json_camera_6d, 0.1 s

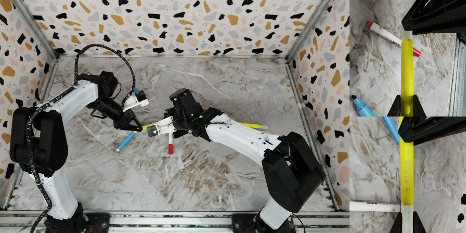R -33 20 807, -53 4 85, -28 -95 -12, 14. L -130 40 795, 69 54 48, 30 40 -87, 14. Camera 819, 0 -47 -88
{"right": {"position": [-0.033, 0.020, 0.807], "rotation": [-0.803, 0.298, -0.516, -0.275, -0.954, -0.122], "gripper": 0.014}, "left": {"position": [-0.130, 0.040, 0.795], "rotation": [0.663, -0.740, -0.113, 0.295, 0.398, -0.869], "gripper": 0.014}}

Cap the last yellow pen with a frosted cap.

{"right": {"position": [-0.048, 0.024, 0.801], "rotation": [-0.787, 0.315, -0.530, -0.287, -0.948, -0.136], "gripper": 0.000}, "left": {"position": [-0.127, 0.039, 0.793], "rotation": [0.660, -0.739, -0.135, 0.278, 0.407, -0.870], "gripper": 0.000}}
